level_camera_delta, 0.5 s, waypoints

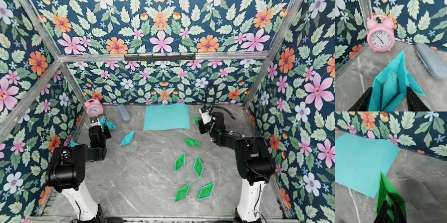R 171 815 610, -34 51 79, 92 1 40, 9. L -418 805 571, -32 36 88, 94 0 34, 49. Camera 910, -2 76 65, 100 3 0

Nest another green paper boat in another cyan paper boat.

R452469499502457500499 L589480492501540500498
